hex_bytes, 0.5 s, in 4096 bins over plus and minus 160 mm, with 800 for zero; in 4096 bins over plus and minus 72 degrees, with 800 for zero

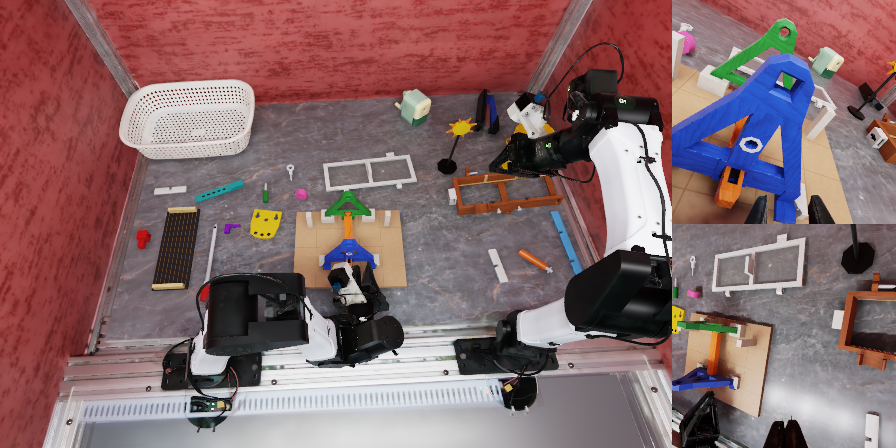R 295 590 453, -46 82 34, 89 43 15, 0. L 41 774 318, 10 15 98, 88 -47 -2, 23. Camera 831, -2 87 49, 100 2 0

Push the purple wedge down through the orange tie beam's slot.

800800800800800800FFF9229A368B7B782C791929
